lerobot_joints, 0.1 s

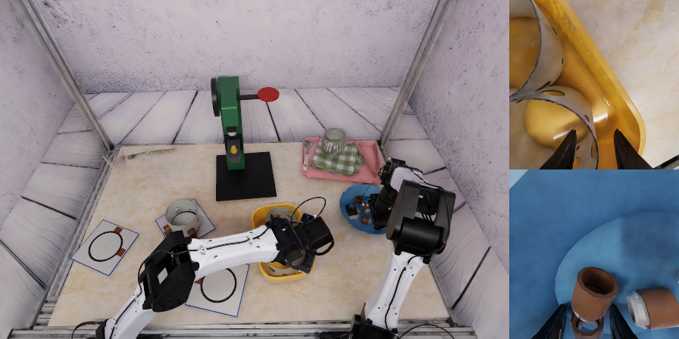R joints -20 120 84 -55 0 -109, 361 -448 20, 0 -3 -100, 100 -5 0, 39. L joints -70 130 111 -53 -9 -41, 215 -165 71, 26 -22 -94, -46 -89 9, 35. Camera -133 -49 875, 65 0 -76, -2 -100 -2
{"right_j1.pos": -20.1, "right_j2.pos": 119.8, "right_j3.pos": 83.9, "right_j4.pos": -54.9, "right_j5.pos": -0.4, "right_j6.pos": -108.7, "right_grip.pos": 44, "left_j1.pos": -69.6, "left_j2.pos": 130.5, "left_j3.pos": 111.0, "left_j4.pos": -53.3, "left_j5.pos": -9.2, "left_j6.pos": -41.2, "left_grip.pos": 40}

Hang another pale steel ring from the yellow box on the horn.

{"right_j1.pos": -20.2, "right_j2.pos": 119.7, "right_j3.pos": 83.7, "right_j4.pos": -54.8, "right_j5.pos": -0.5, "right_j6.pos": -108.7, "right_grip.pos": 45, "left_j1.pos": -69.6, "left_j2.pos": 130.1, "left_j3.pos": 110.8, "left_j4.pos": -53.1, "left_j5.pos": -9.0, "left_j6.pos": -41.2, "left_grip.pos": 40}
